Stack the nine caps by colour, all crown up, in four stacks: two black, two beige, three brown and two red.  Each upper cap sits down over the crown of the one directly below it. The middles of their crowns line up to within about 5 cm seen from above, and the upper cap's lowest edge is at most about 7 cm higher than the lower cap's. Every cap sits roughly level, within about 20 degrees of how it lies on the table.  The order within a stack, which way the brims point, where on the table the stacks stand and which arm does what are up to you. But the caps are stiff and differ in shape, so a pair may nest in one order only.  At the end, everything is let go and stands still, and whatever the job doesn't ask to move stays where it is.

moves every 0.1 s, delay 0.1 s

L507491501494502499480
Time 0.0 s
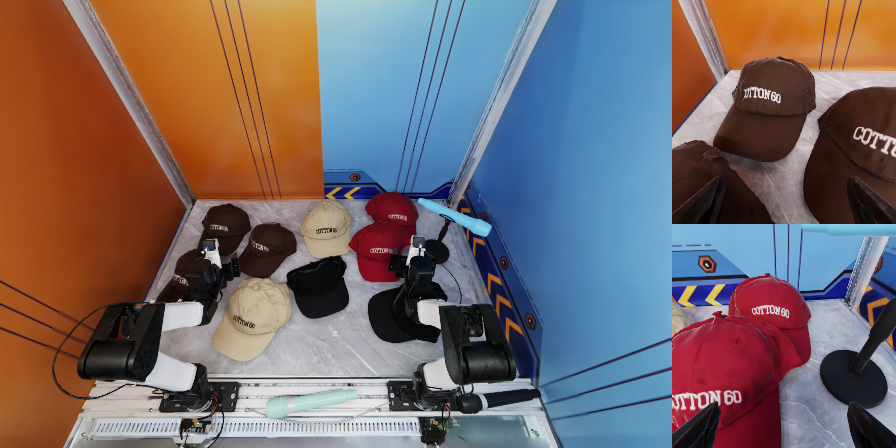C550 R562695385511532594599500489091 L403697382485533593599507513091

L514482502489503499480
L525483506483505498489
L535492508479506497500
L538514503472506497500
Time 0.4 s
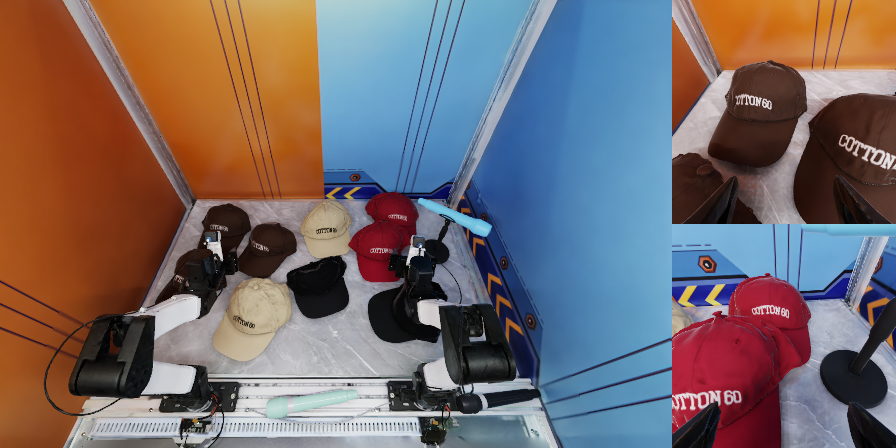C550 R562695385511532594599500489091 L410690386491541591600506507071

L537528498467506497500
L534527496467505498500
L531520496470504498500
L525514494476503498500
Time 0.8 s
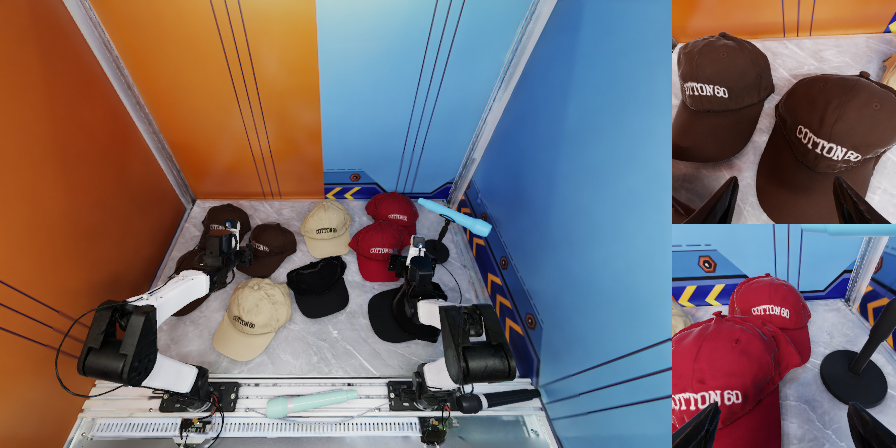C550 R562695385511532594599500489091 L422694389498565576600505498071

L519516493481502498500
L514520491485501498500
L512519493487501498500
L511513497491501498500
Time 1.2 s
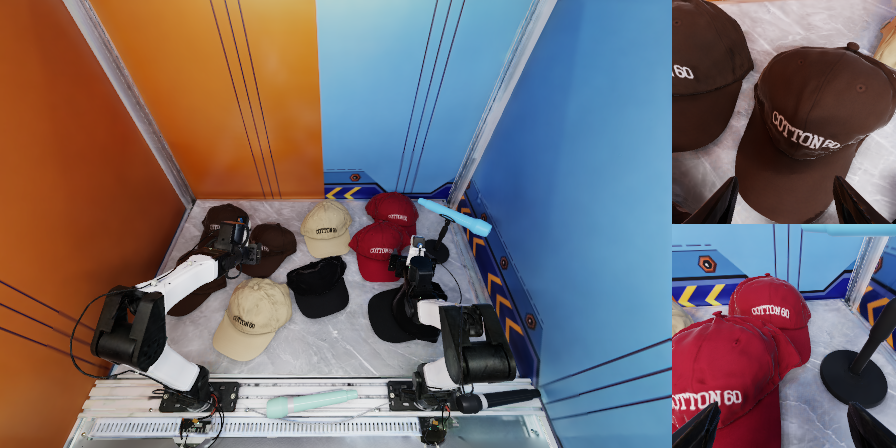C550 R562695385511532594599500489091 L426699387500576565600504496071

L510506501494501498500
L510503502496501498500
L510504503496501498500
L510504503496501498500
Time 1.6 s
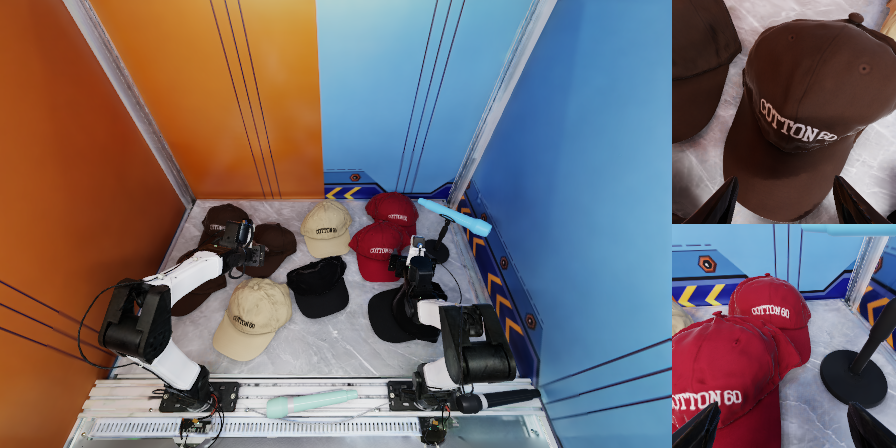C550 R562695385511532594599500489091 L428703387501580560600502495071

L509503502496501499500
L507500502
L505498501
L504498502
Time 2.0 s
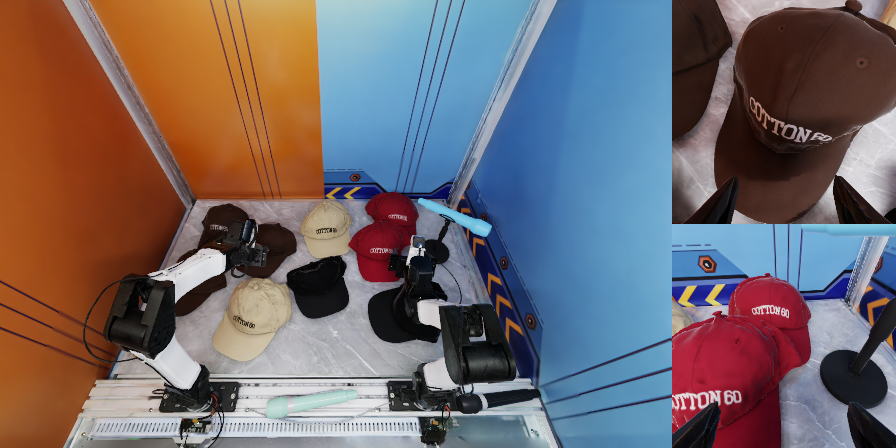C550 R562695385511532594599500489091 L430704387502582557600502494071

L504498502
L504497502
L504497502
L504497502
L504497503
L504497503
L504497503
L504497503
L504497503
L503497502
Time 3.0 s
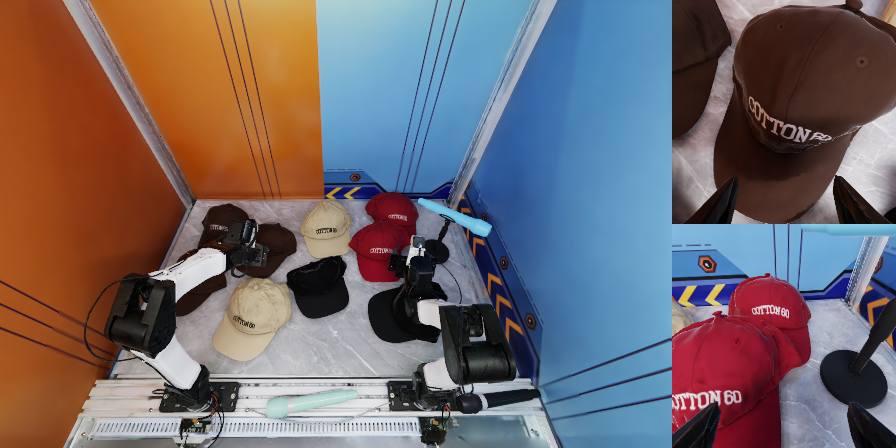C550 R562695385511532594599500489091 L430704387502582557600502494071

L502498500
hold
hold
hold
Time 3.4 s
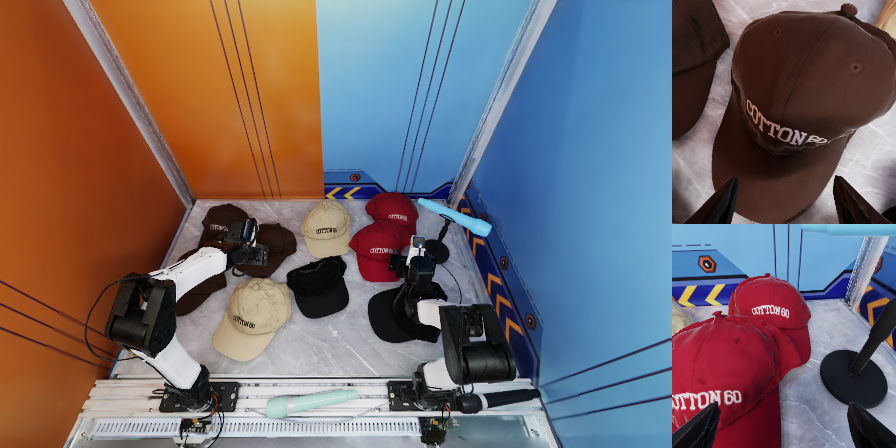C550 R562695385511532594599500489091 L430704388502582557600501494071

hold
L502507502
L503514504
L504520505
L504522506
L503520504
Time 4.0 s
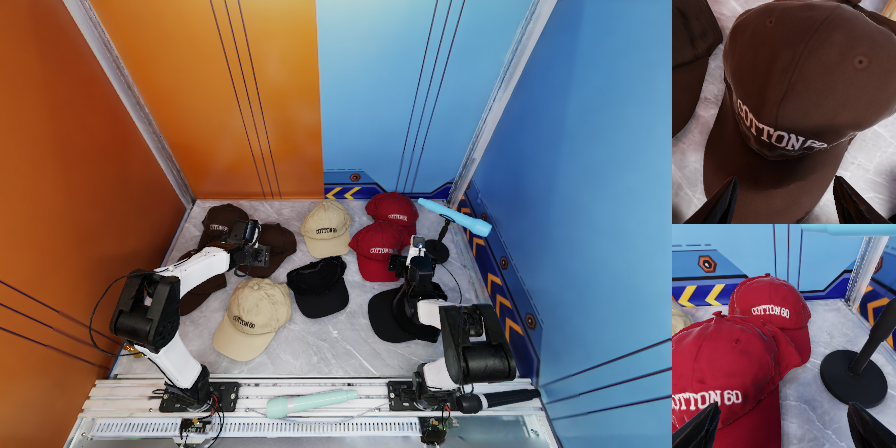C550 R562695385511532594599500489091 L432708389503583556600501493071

L502518503
L501515505
L501513508
L501510514501502500500
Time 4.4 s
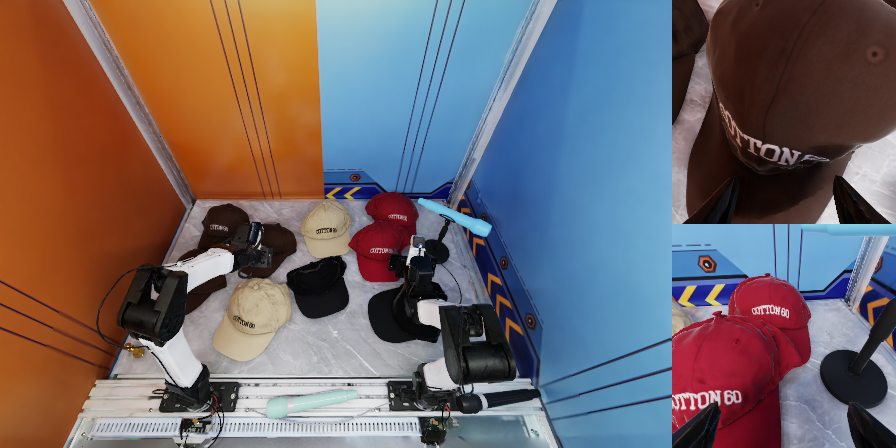C550 R562695385511532594599500489091 L433712390503583556600501493071

L500505521501503499500
L500501527502505499500
L500502528501508500500
L498502527501509501500
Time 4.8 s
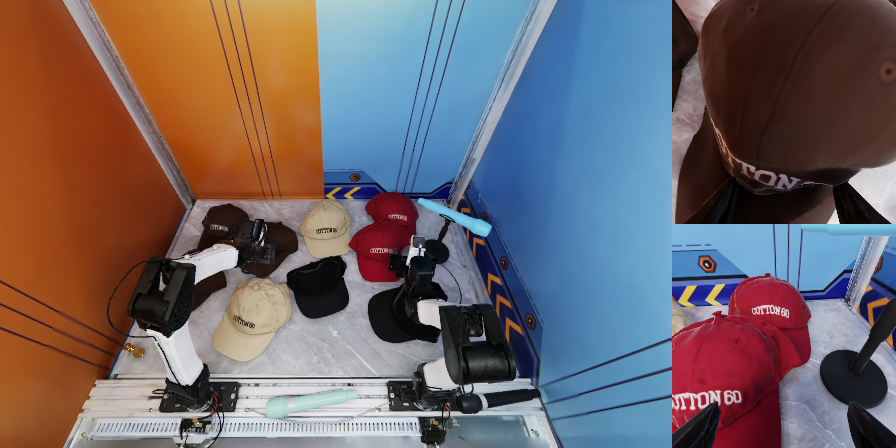C550 R562695385511532594599500489091 L434713397506582556600500490071

L498503526500510501500
L498503524500510501500
L498503522499510501500
L498503514499508501500
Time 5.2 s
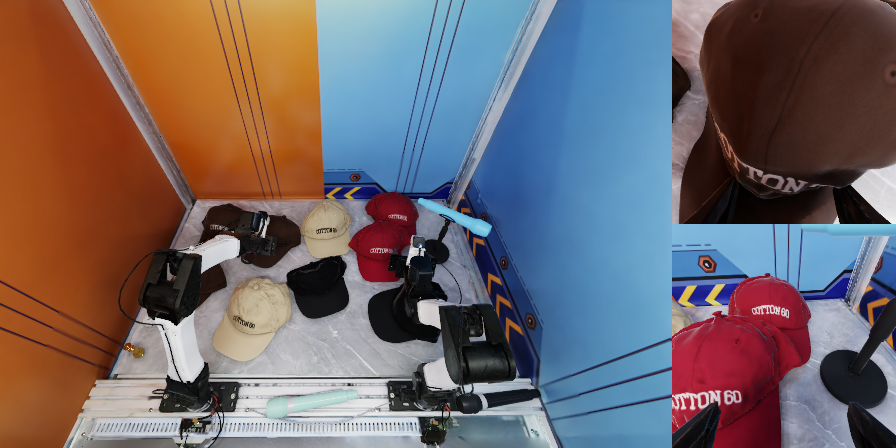C550 R562695385511532594599500489091 L435713406511582557598499482071

L497504505499505501500
L496499493499503501500
L495494486
L495483485
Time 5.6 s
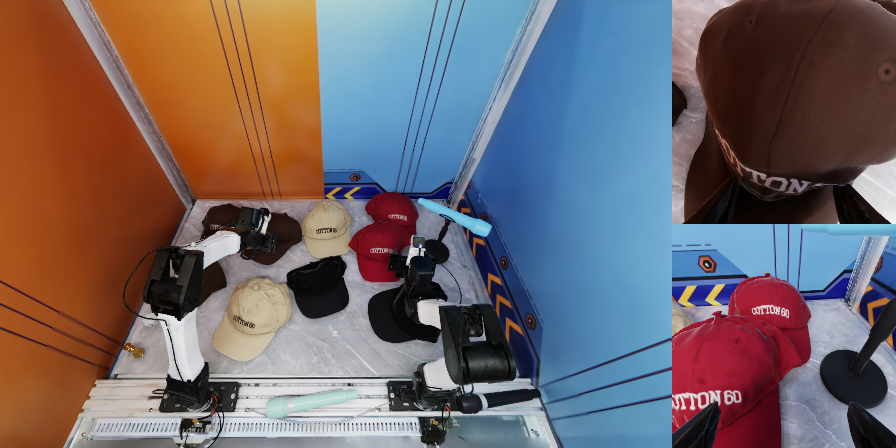C550 R562695385511532594599500489091 L435713408512582556598500480071

L495471485
L495457488
L496450490
L497460494
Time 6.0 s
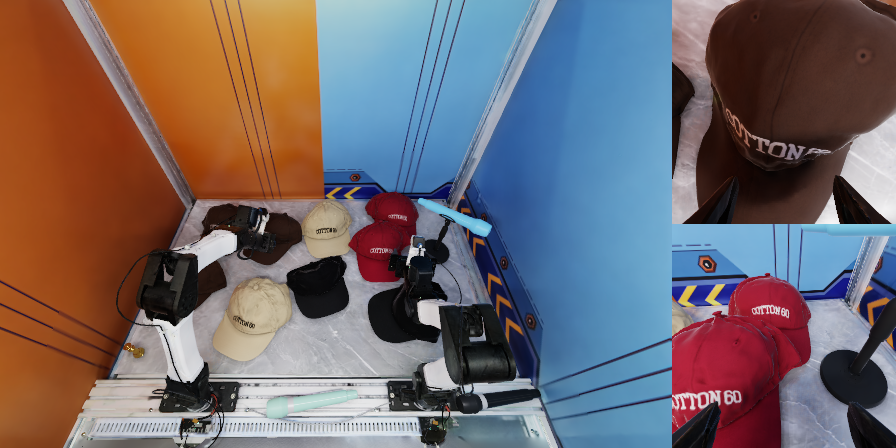C550 R562695385511532594599500489091 L434706404512583554598499479071

L497474496
L496489495
L496494495
L497493497
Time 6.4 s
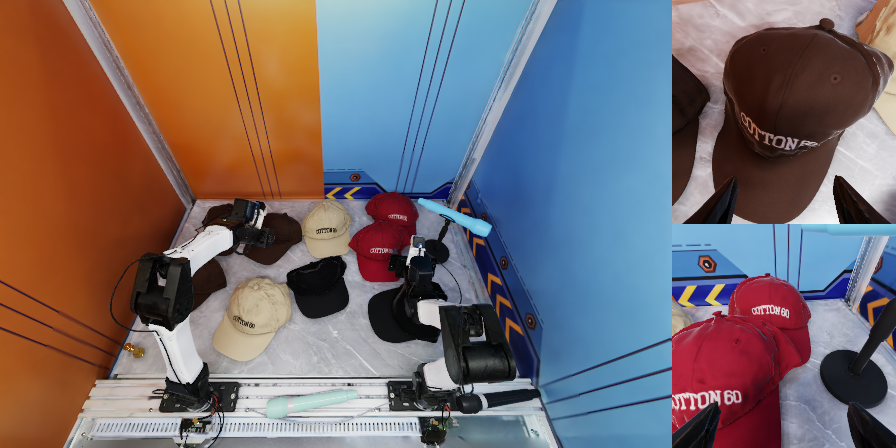C550 R562695385511532594599500489091 L434701404512583555598499479071

L497492498
L497491499
L497491499
L497491499
L498491499
L497491500
L497491500
L497491499
L497491500
L497491500
L498491499
L497491499
L497491500
L497491499
L497491499
L498491500
L497491500
L497491500
L497491500
L497491499
L495484497503497498479
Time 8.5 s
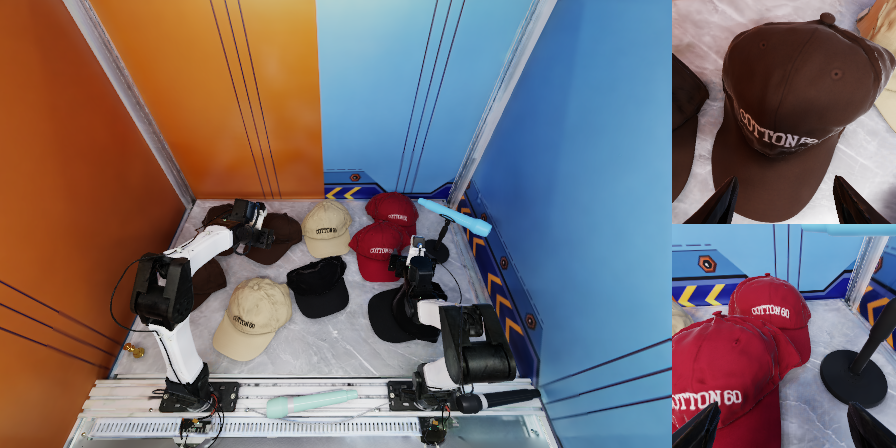C550 R562695385511532594599500489091 L434701403512583554598499479071

L493478495503492495479
L486475488504486490489
L479477481504481487500
L472486474504478485500
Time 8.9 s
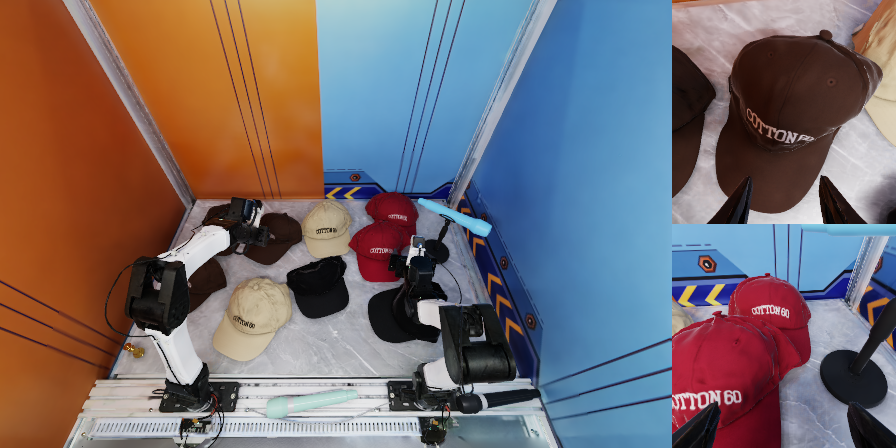C550 R562695385511532594599500489091 L433697401512581557599495485050

L471490475504477484500
L471493475505477484500
L471493476506477483500
L470495475507477483500
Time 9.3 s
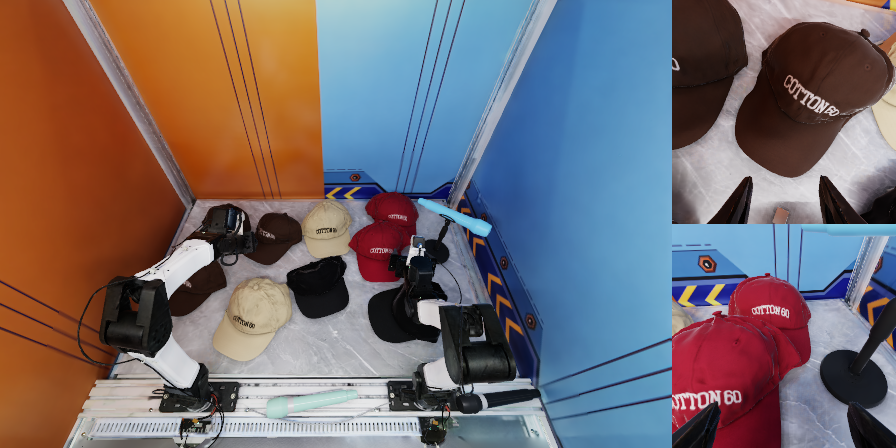C550 R562695385511532594599500489091 L424695391510579560598482507050

L469495475507476483500
L468497475507477483500
L468497475507477484500
L468499474507477484500
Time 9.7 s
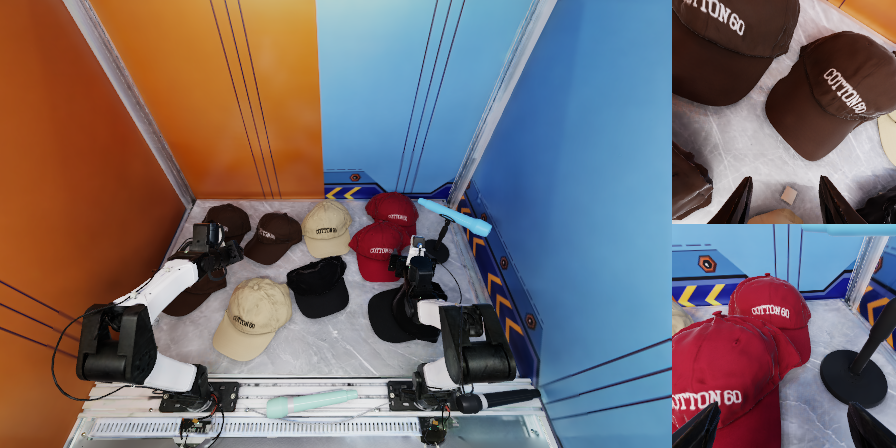C550 R562695385511532594599500489091 L413695380506575566589466531050

L469500473507477484500
L468501473507478484500
L468502472507478484500
L468503472507478484500
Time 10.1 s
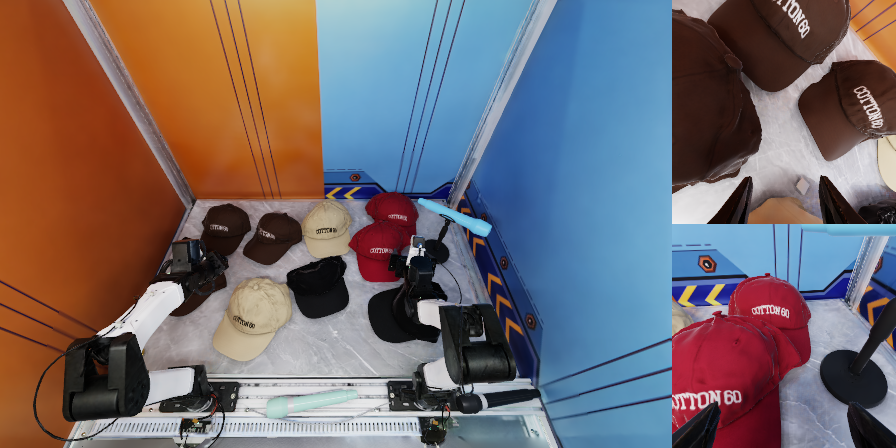C550 R562695385511532594599500489091 L402696370500572570573452549050

L469504472506479484500
L480502482505485488500
L480503482505486488500
L478505478505485487500
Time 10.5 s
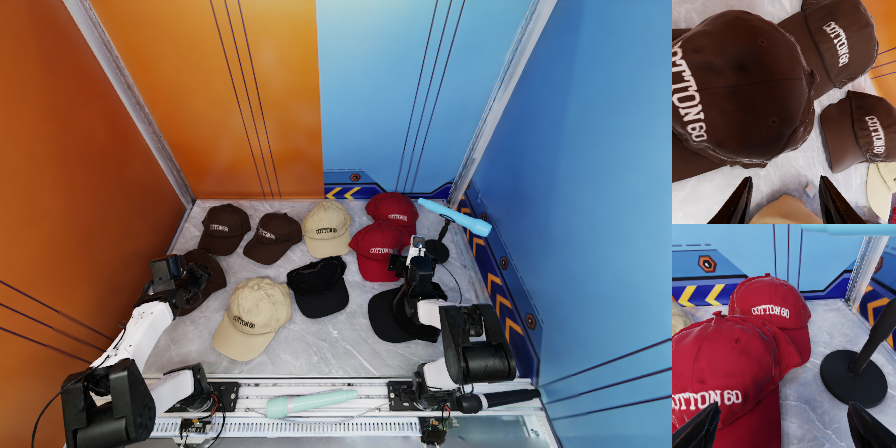C550 R562695385511532594599500489091 L394697363495569572556442559050

L481506481504488490500
L480506479504486490500
L479508477504486488500
L483508480503488490500
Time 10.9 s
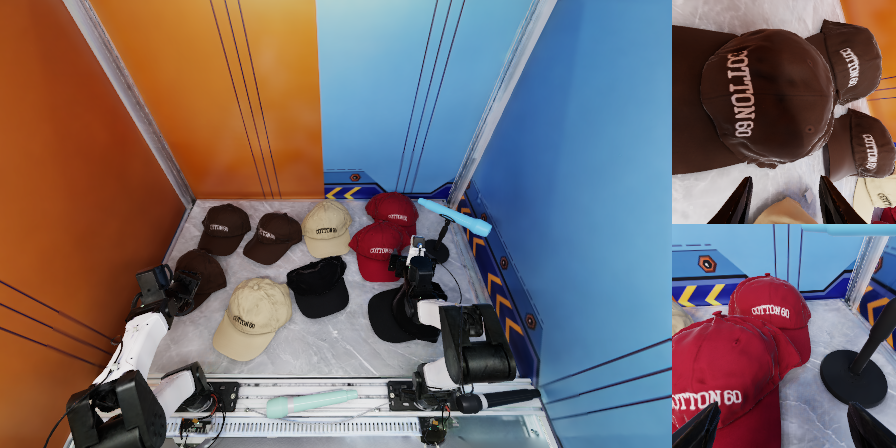C550 R562695385511532594599500489091 L386698356491566574538434564050

L480509479503487489500
L480511478503487487500
L484511480502489489500
L482513478502488489500
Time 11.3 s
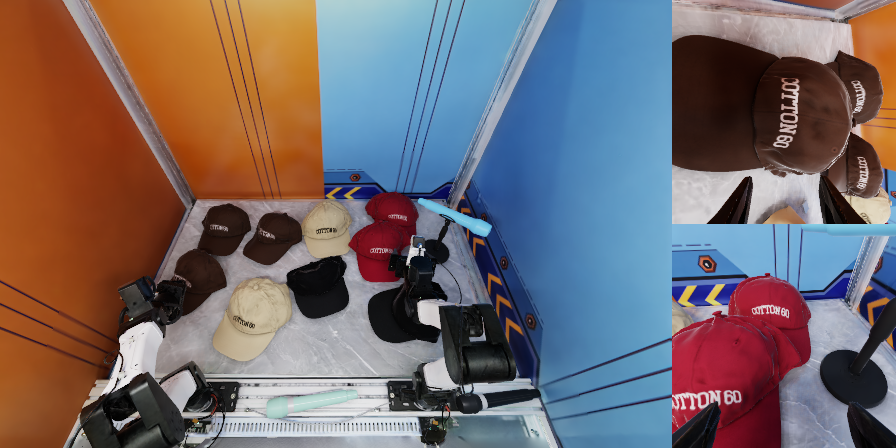C550 R562695385511532594599500489091 L377700348484565574519429567050

L482514478503487487500
L485513481502489489500
L485515483502489489500
L487517487503490489500
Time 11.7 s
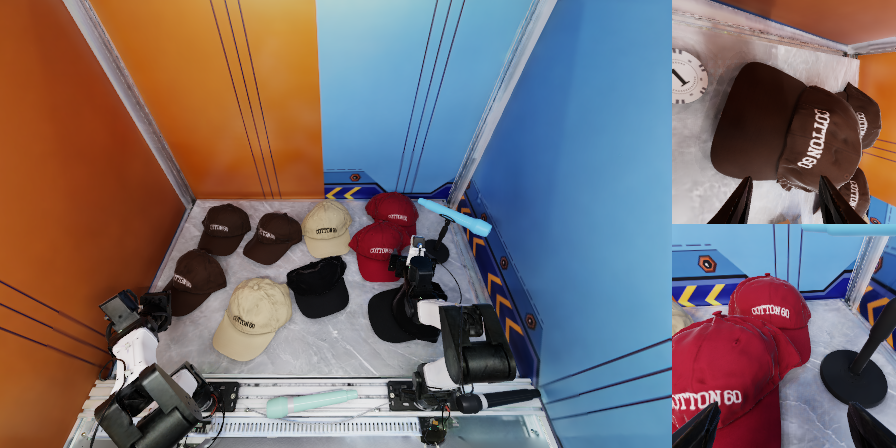C550 R562695385511532594599500489091 L371702343481565573505426567050

L484519485502489489500
L487520491503491491500
L490516498503493494500
L492516501503495496500
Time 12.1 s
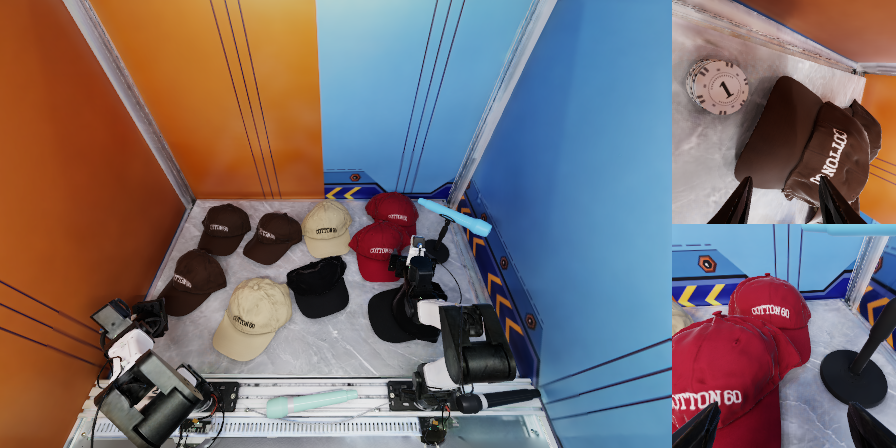C550 R562695385511532594599500489091 L367707339480567571490426566050

L492513501503495497500
L492510501503495498500
L493509500503495498500
L494509500503495498500
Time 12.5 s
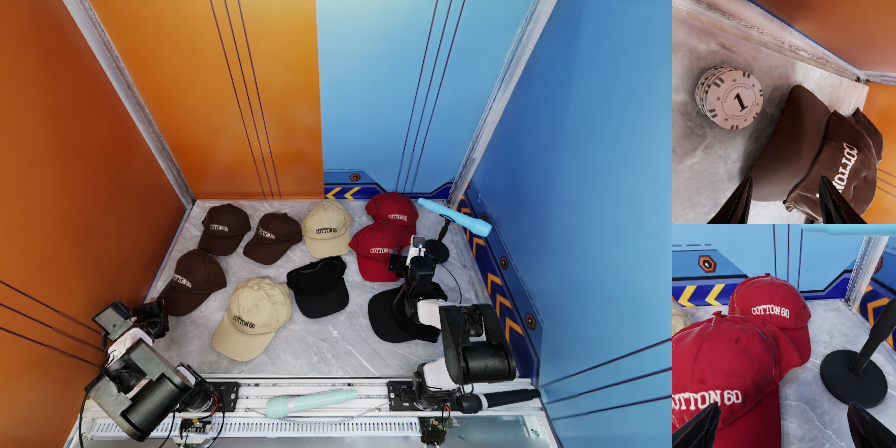C550 R562695385511532594599500489091 L364711340479567571483426565050

L494511499502495498500
L495511498502496498500
L496508498502497499500
L497505498
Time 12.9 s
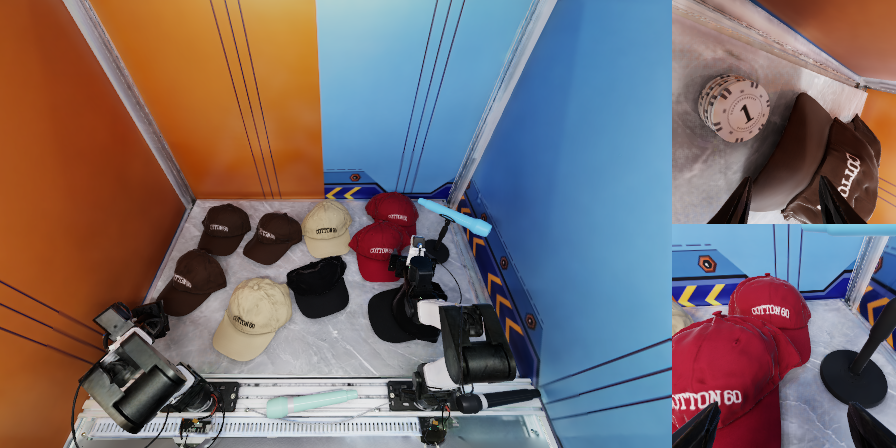C550 R562695385511532594599500489091 L363713340478567571479425563050

L499504498
L501504498
L501505497
L502505497
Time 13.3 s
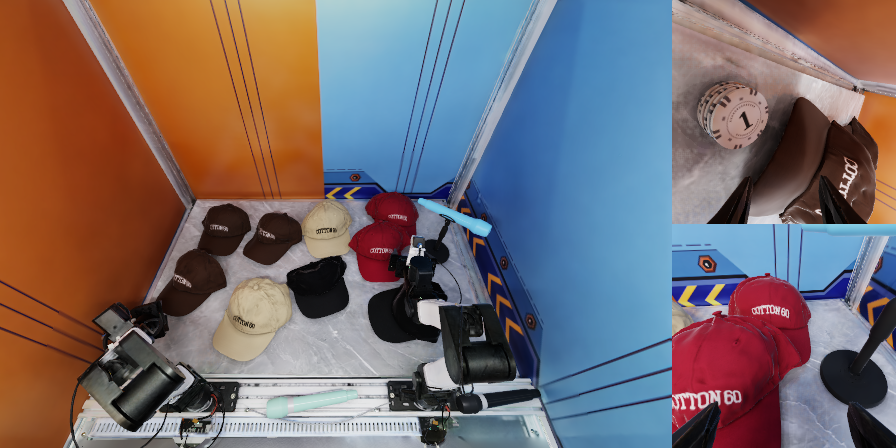C550 R562695385511532594599500489091 L362713341477566572480425562050

L502505497
L502505497
L502505497
L502505497
L502505498
L501503499
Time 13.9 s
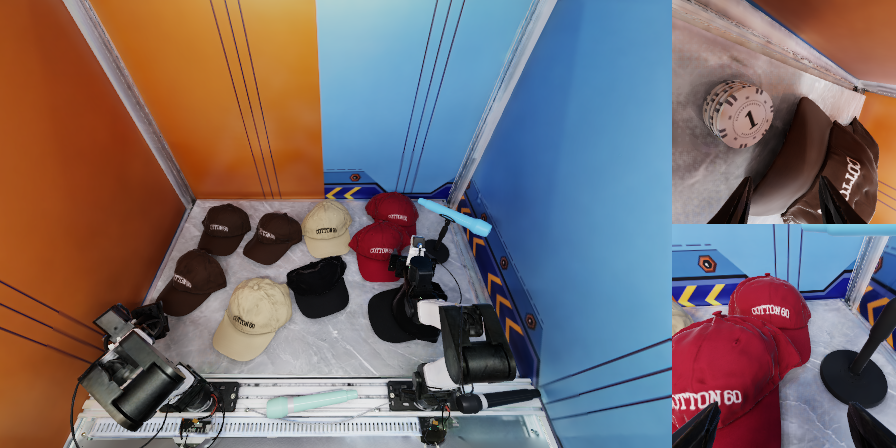C550 R562695385511532594599500489091 L363714340477566572479425562050

hold
hold
hold
hold
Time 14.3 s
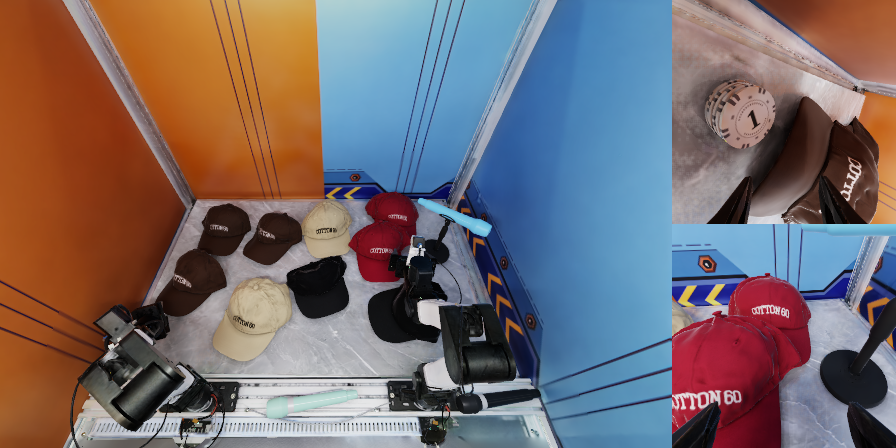C550 R562695385511532594599500489091 L363714340477565572479424562050

hold
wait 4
L501504503
L503509506500501499500
L503511509500502498500
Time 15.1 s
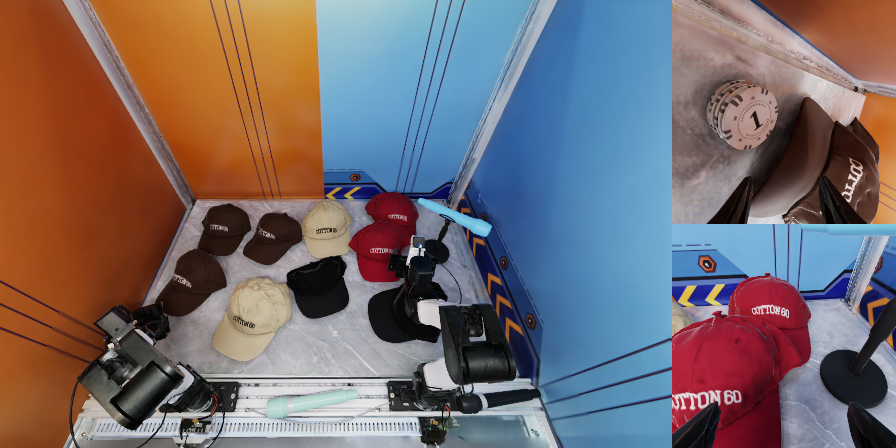C550 R562695385511532594599500489091 L363715340477566572478425562050

L502508511
L499501513
L497497514
L494496514
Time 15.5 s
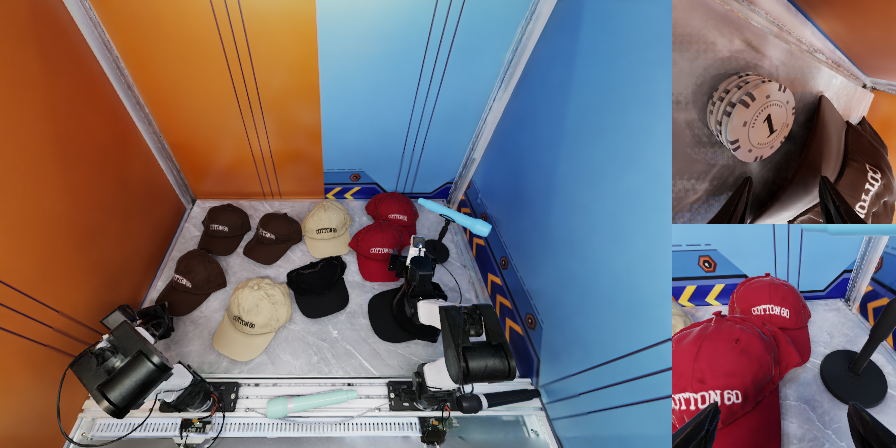C550 R562695385511532594599500489091 L364718342481567572477426563050

L492495514
L492495514
L492495514
L493497510500499502490
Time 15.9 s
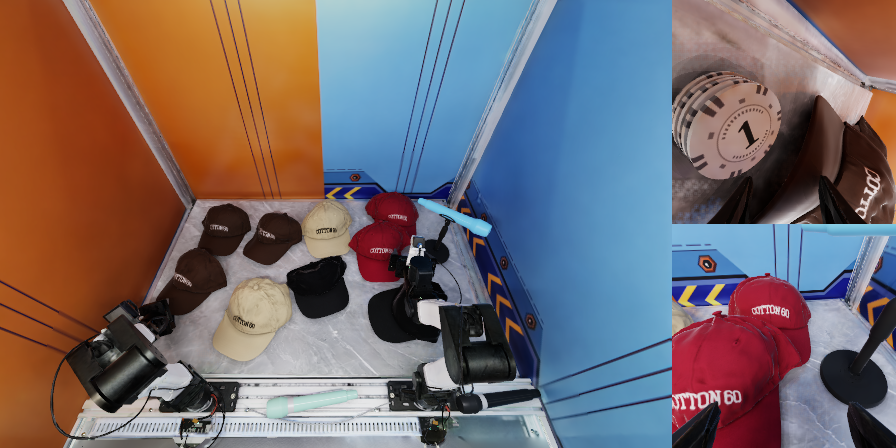C550 R562695385511532594599500489091 L363719346481566573477425562050

L494499505500499502490
L495500501500499503484
L497501499500499503489
L498502497499500502483
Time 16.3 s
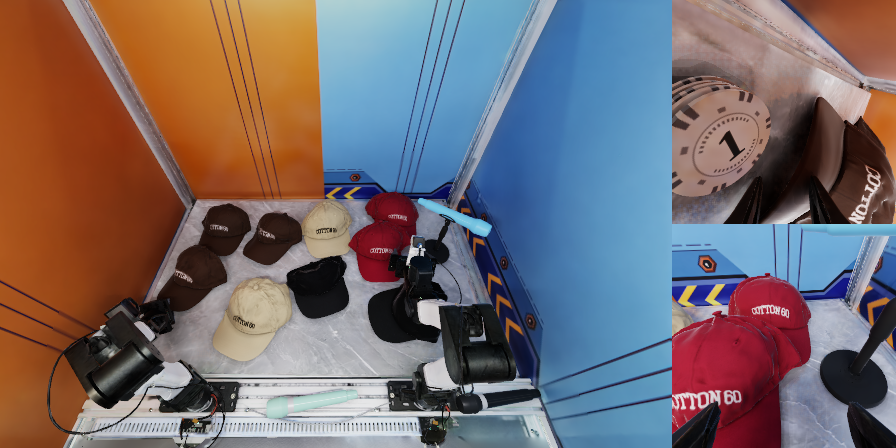C550 R562695385511532594599500489091 L363718347480565573478424561030

L500503495498500501488
L501502494498500500483
L502500493497499500490
L503496493497499499486
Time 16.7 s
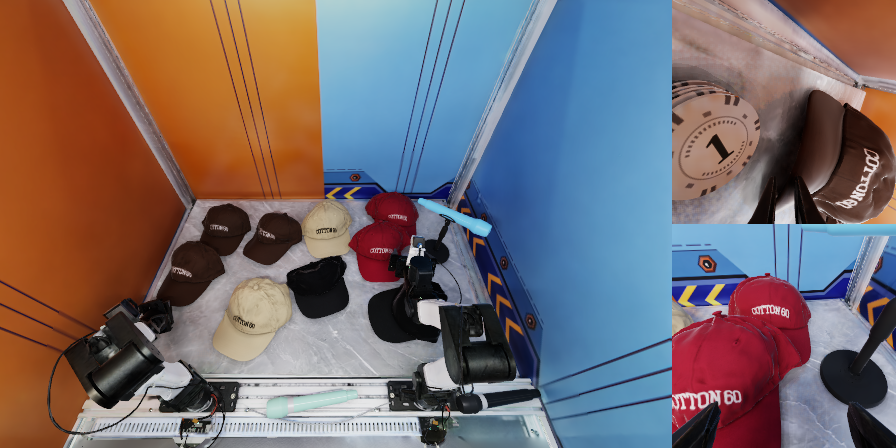C550 R562695385511532594599500489091 L362717347480563575480423560008

L503492493496499499492
L502486496497499499500
L499481499
L497475502502500504500
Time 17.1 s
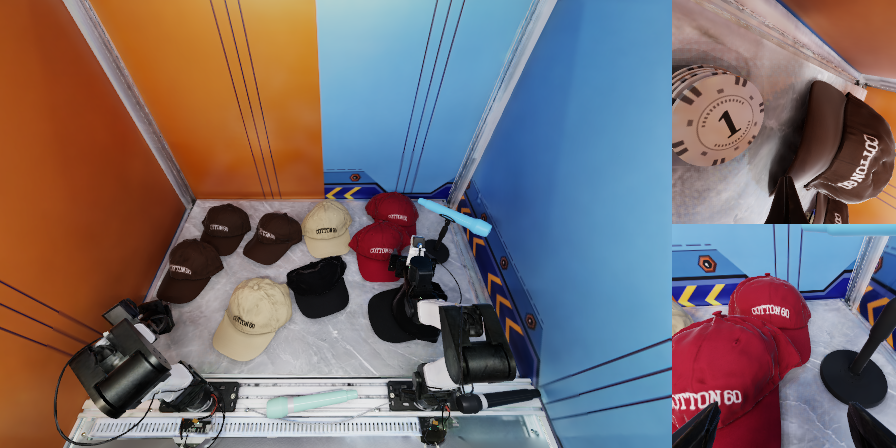C550 R562695385511532594599500489091 L364716345481565574478424561000

L497473503505501507500
L500470503510503510500
L502467503514504512500
L503464504517506515500
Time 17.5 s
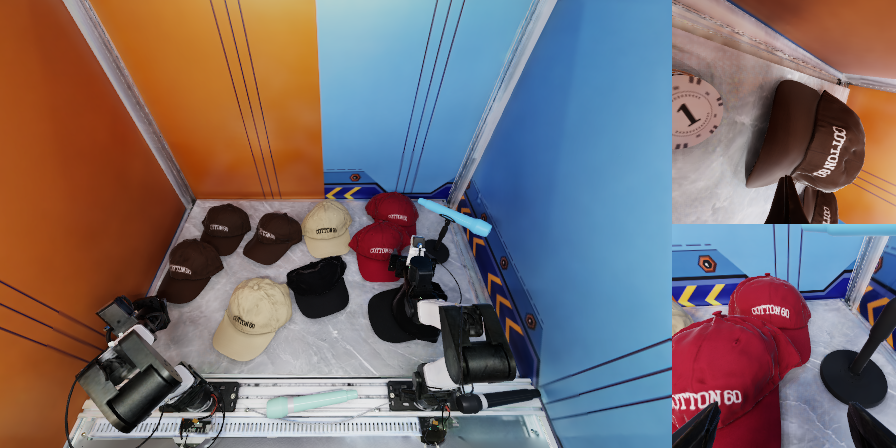C550 R562695385511532594599500489091 L363707346477557579484418555000

L502458506519506517500
L501453509521507519500
L501450509522507521500
L502449509522507521500
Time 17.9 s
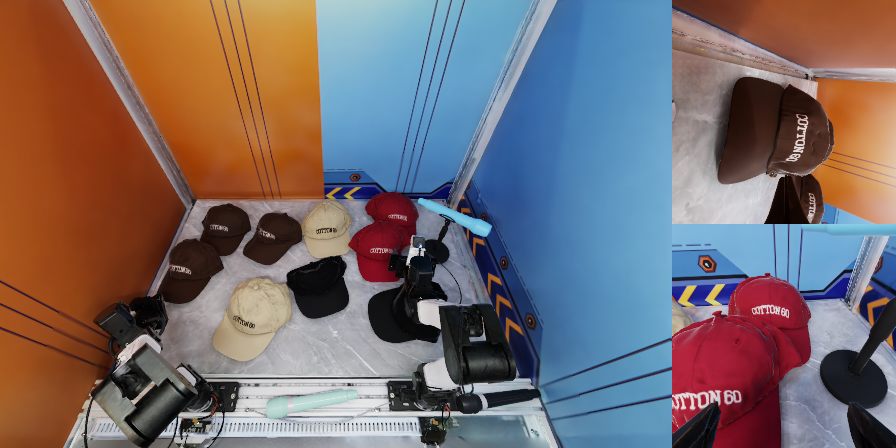C550 R562695385511532594599500489091 L364697347474538589499408540000

L502447509523507521500
L502444508524507521500
L503443507524507521500
L503456505518505516500
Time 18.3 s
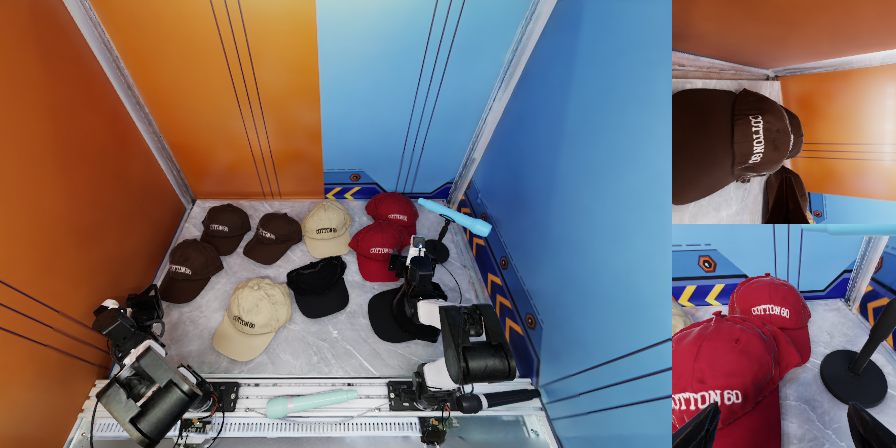C550 R562695385511532594599500489091 L364686349475516596516403520000

L503468504512503512500
L502479502507502508500
L501487501504501505500
L501492501503501503500
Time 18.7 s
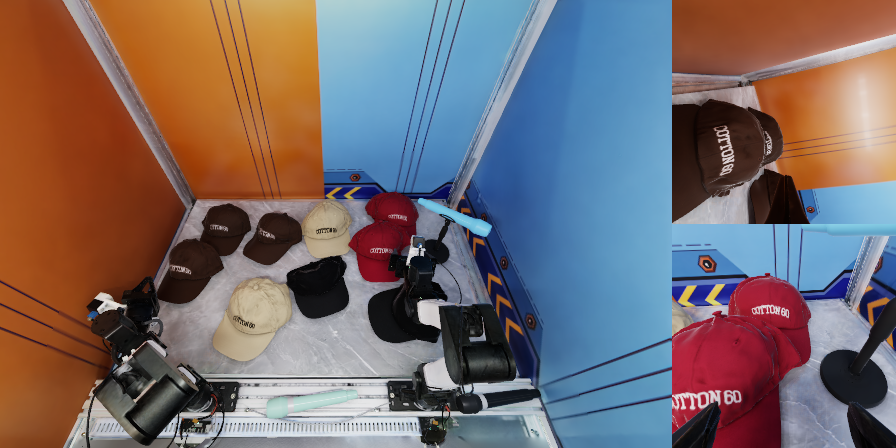C550 R562695385511532594599500489091 L365680350476505597524404511000

L500494501502500503500
L500495500502500502500
L500495500502500502500
L500495500
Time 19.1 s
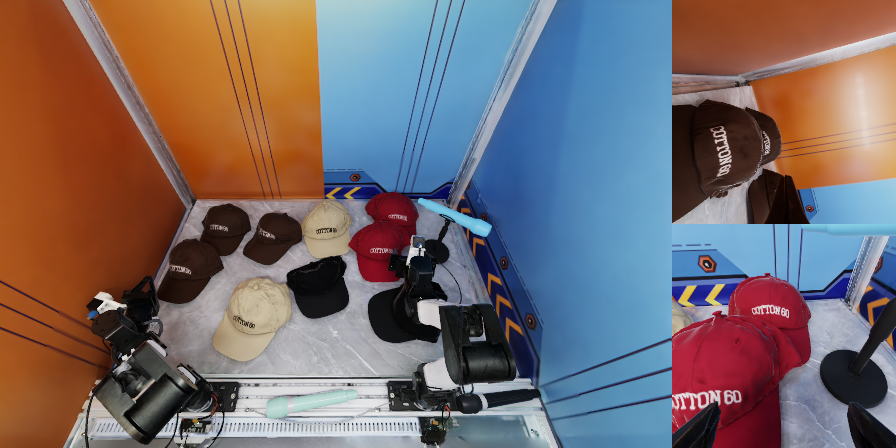C550 R562695385511532594599500489091 L365679350477504597525404510000

L500495500
L500495500
L500495500
L500495500
L500495500
L500495500
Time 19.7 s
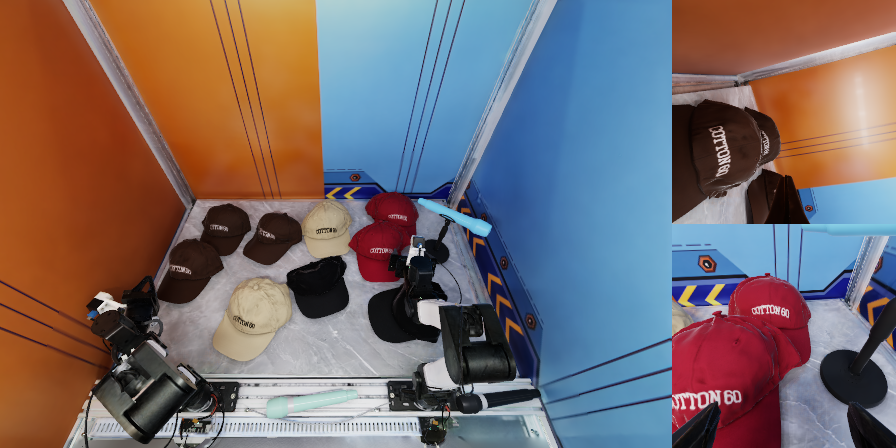C550 R562695385511532594599500489091 L365679350477504597525404510000

L500496500
L500496500
L500497500
L500497500
L500497500
L500497500
L500497500
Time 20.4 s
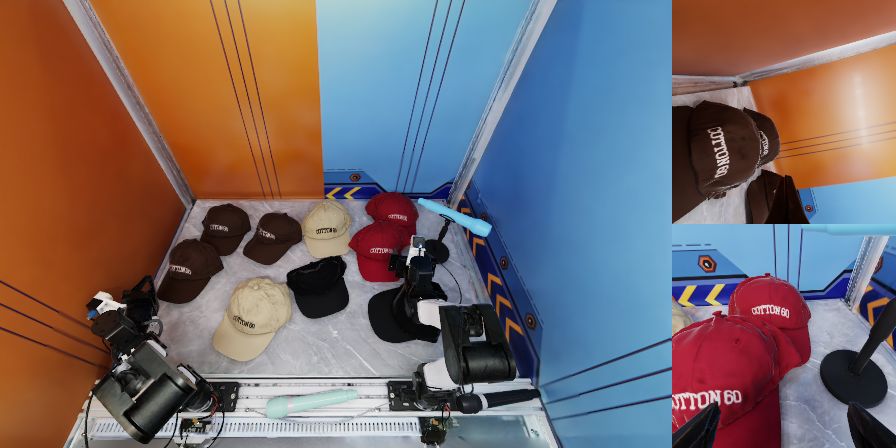C550 R562695385511532594599500489091 L365679350477503597525404509000

L500497500
L500497500
L500497500
L500494499497498498540
L500490497493496495540
L498506496488494490531
L495526496484492486507
L496553496479492481500
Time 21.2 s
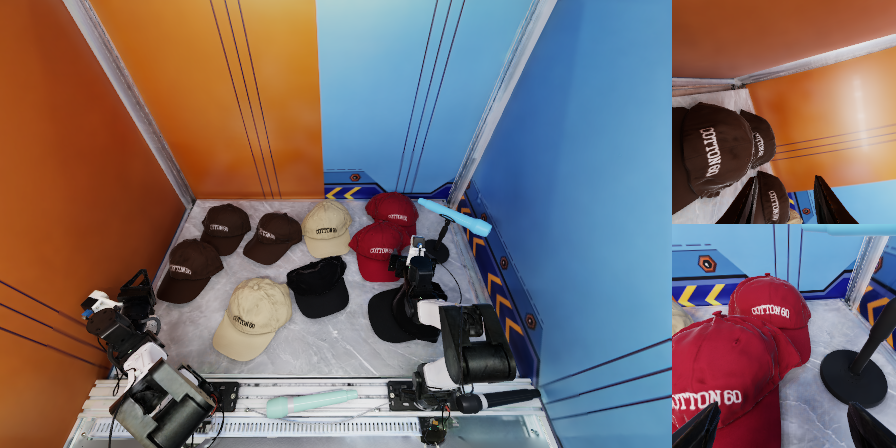C550 R562695385511532594599500489091 L365676349473508596521403514046

L497561495478491480500
L497544496484493487500
L498540494484493488500
L499539492483493487500
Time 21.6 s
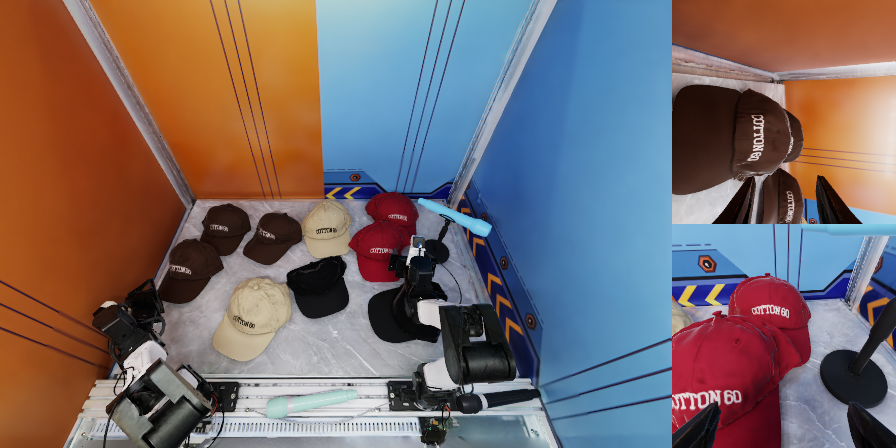C550 R562695385511532594599500489091 L365689348470527592504405530046

L500545491481492485500
L499545492481492484500
L498533494486493488500
L495524499490495493500
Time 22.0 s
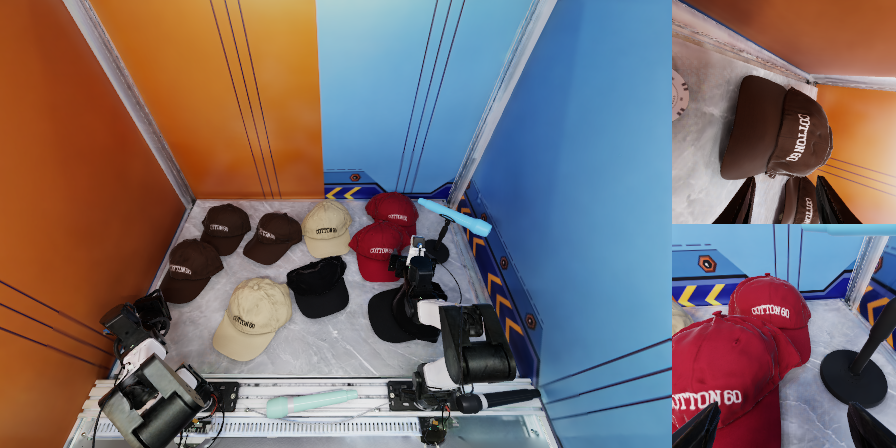C550 R562695385511532594599500489091 L366704345471548582486413546046

L494518504494496496500
L494516507495497497500
L493509508497497499500
L492504508
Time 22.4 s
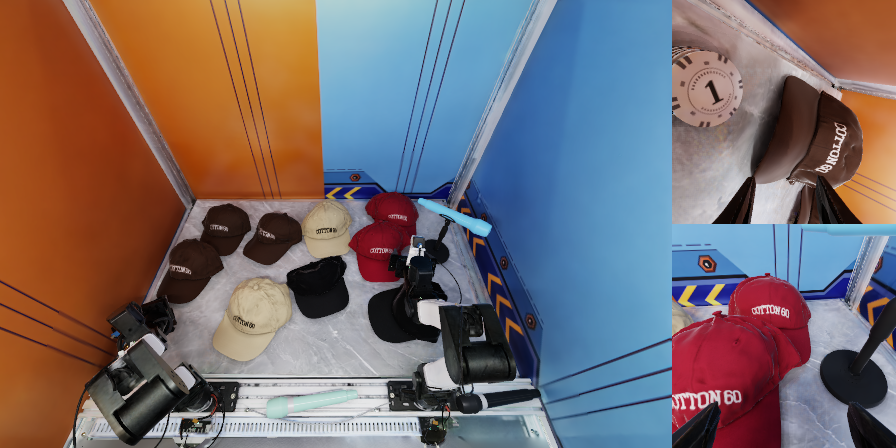C550 R562695385511532594599500489091 L366711345472556578479417552046

L492502508
L492502508500498501500
L493502507
L494503507499498500500
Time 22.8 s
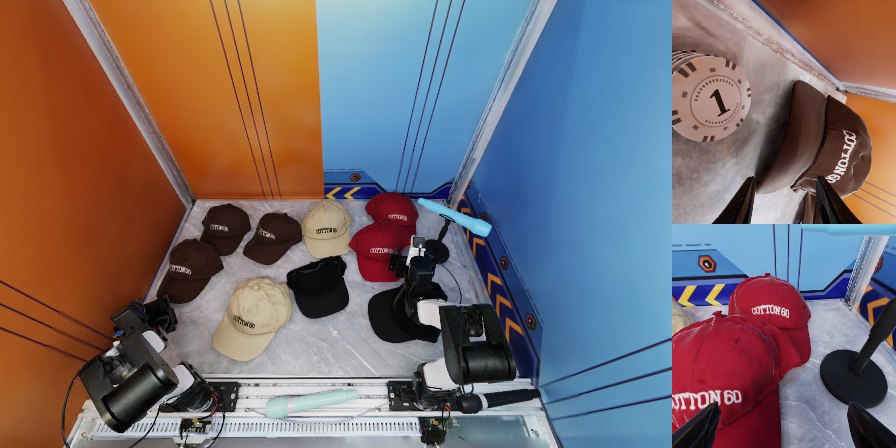C550 R562695385511532594599500489091 L365713346471557577478418553046

L495502507
L495499506
L495497505
L495496504
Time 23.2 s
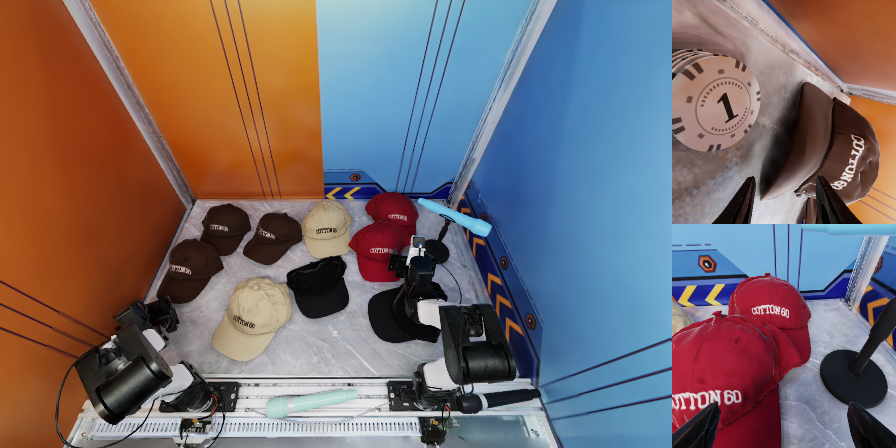C550 R562695385511532594599500489091 L364715347471558576477418553046

L495496504
L496497504
L496497504
L496497504
L496497504
L496497504
L496497504
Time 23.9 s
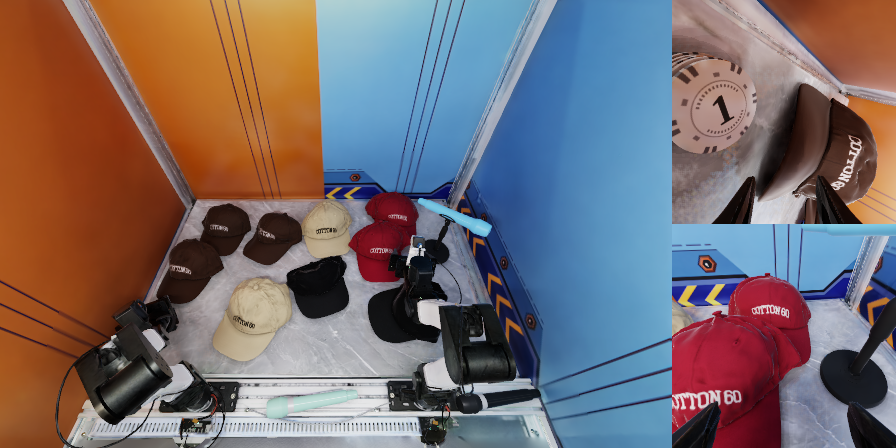C550 R562695385511532594599500489091 L364715347471557576477418553046

L497498503
hold
hold
hold
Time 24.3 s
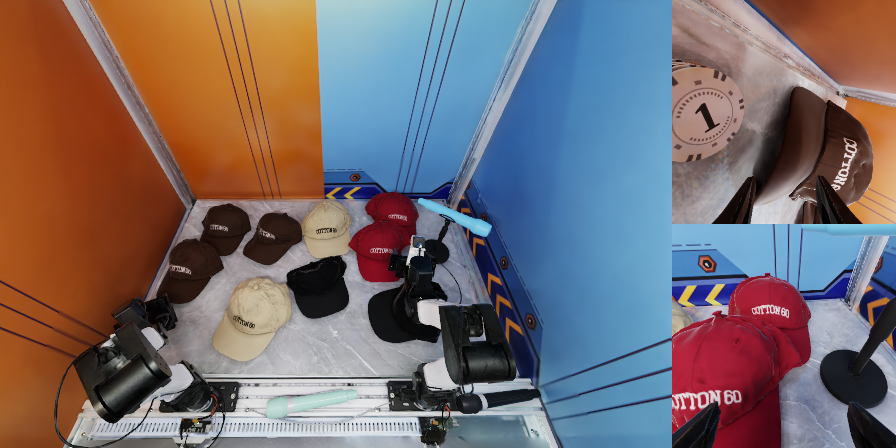C550 R562695385511532594599500489091 L363714348470557576478418553046

L500506504499502500500
L499510508
L498512511500504500500
L496508513502504501500
L494501515503503503500
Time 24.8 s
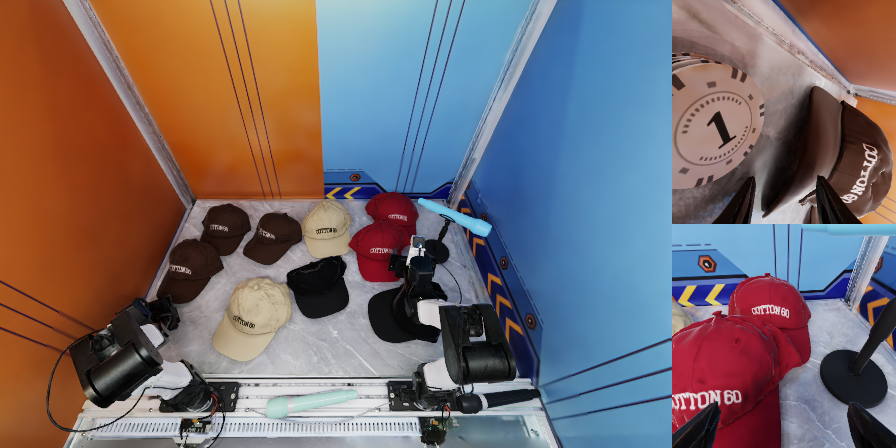C550 R562695385511532594599500489091 L363719350473559576477420555046

L497499513502503502500
L499500511
L498500510
L497500510
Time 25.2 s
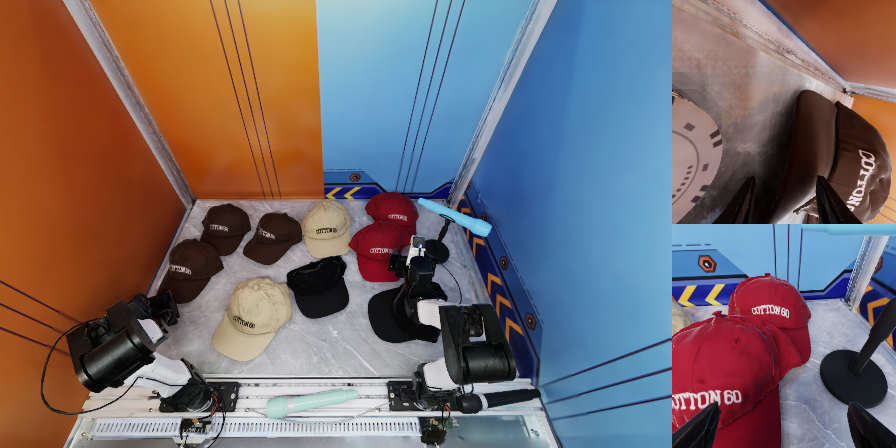C550 R562695385511532594599500489091 L362719354474558577479418554046

L497500510
L496500509
L496500510
L498502505500499500491
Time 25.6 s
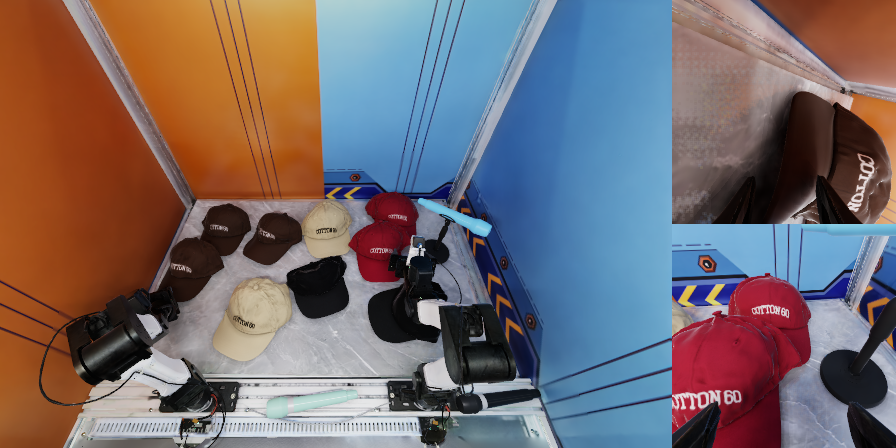C550 R562695385511532594599500489091 L361719357474558577480418554046

L500504501500500500491
L501505497500500500485
L501507495500500500489
L503509493499500499483
